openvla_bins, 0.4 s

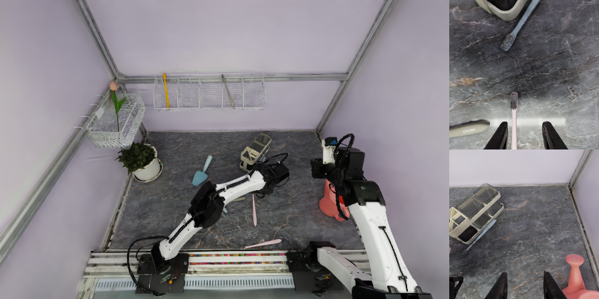R 366 50 726, 2 -26 97, 100 1 -2, 36. L 163 189 898, -1 31 95, 100 4 0, 35. Camera 884, 0 -63 -78

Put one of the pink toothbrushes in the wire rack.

128 128 128 128 128 128 100 118 172 117 129 131 128 100
